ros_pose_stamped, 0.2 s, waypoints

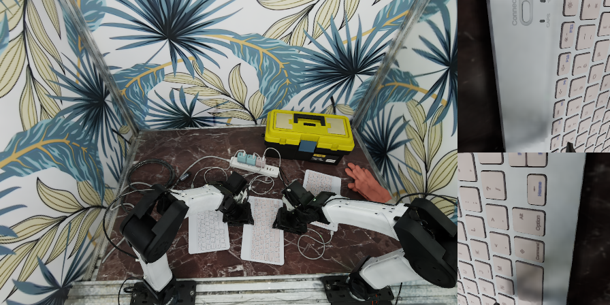R 197 -96 23, 6 38 -92, -16 -91 -38, 41. L 219 26 25, -10 -48 -87, -12 -86 49, 41. Camera -91 76 832, 63 1 -78, -2 -100 -3
right_pose: {position: {x: 0.1968, y: -0.0957, z: 0.0234}, orientation: {x: -0.977, y: 0.084, z: -0.013, w: 0.195}}
right_gripper: {position: 0.0409}
left_pose: {position: {x: 0.2186, y: 0.0259, z: 0.0251}, orientation: {x: 0.965, y: -0.073, z: -0.032, w: 0.251}}
left_gripper: {position: 0.0408}

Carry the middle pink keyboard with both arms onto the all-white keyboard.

right_pose: {position: {x: 0.2077, y: -0.0804, z: 0.0530}, orientation: {x: -0.970, y: 0.071, z: -0.030, w: 0.230}}
right_gripper: {position: 0.0398}
left_pose: {position: {x: 0.2245, y: 0.0122, z: 0.0583}, orientation: {x: 0.954, y: -0.085, z: -0.023, w: 0.287}}
left_gripper: {position: 0.0404}
